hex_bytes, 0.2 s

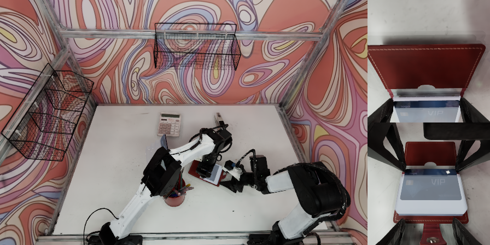R 197 877 389, -74 59 32, 40 0 92, 61. L 116 863 428, -2 100 1, 41 0 91, 85. Camera 891, 1 77 63, 100 -1 0

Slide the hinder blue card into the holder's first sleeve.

7FD8037F88008008005C27FF804802800800800232
